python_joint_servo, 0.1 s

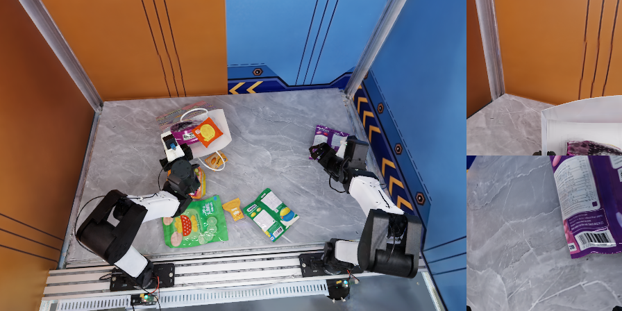R joints -13 76 37 -7 -21 36, 348 -326 104, 71 19 -67, -39 -69 -61, 91. L joints -36 94 35 64 -60 4, 385 207 217, 90 43 5, 43 -90 0, 3. Camera -125 19 954, 51 -3 -86, -7 -100 -1
right.servo_j([-0.227, 1.323, 0.641, -0.127, -0.360, 0.620])
right.gripper.move(0.091)
left.servo_j([-0.623, 1.647, 0.611, 1.123, -1.056, 0.073])
left.gripper.move(0.003)

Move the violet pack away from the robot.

right.servo_j([-0.190, 1.249, 0.527, 0.038, -0.232, 0.909])
right.gripper.move(0.092)
left.gripper.move(0.000)
